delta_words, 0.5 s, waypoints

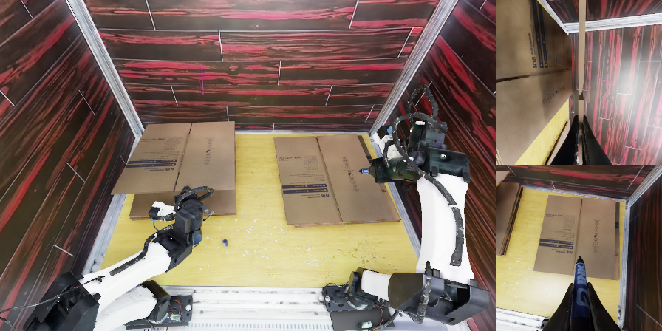R 367 578 425, -8 82 56, 99 0 15, 18. L -204 683 424, -25 22 94, -1 -98 22, 6. Camera 874, 0 79 61, 100 1 0

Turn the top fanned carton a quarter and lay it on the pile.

R right 0 close 18 L right 1 down 22 away 1 tipaway 6 ccw 1 tipright 3 close 6
